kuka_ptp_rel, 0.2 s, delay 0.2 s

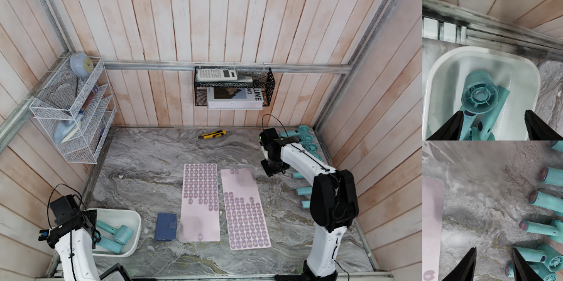R joints 14 114 89 -55 19 -7, 419 -262 91, 24 -28 -93, 27 -90 34, 46. L joints 38 55 36 -45 -3 -61, 171 451 98, 30 30 -91, 93 11 34, 71. Camera -93 48 896, 64 -3 -76, -2 -100 3

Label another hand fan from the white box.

R: PTP_REL {A1 0.95, A2 1.70, A3 2.40, A4 -0.92, A5 -2.28, A6 -6.93}
R: GRIP(46.0)
L: PTP_REL {A1 -0.19, A2 0.25, A3 0.16, A4 -0.11, A5 -0.16, A6 -0.09}
L: GRIP(70.3)
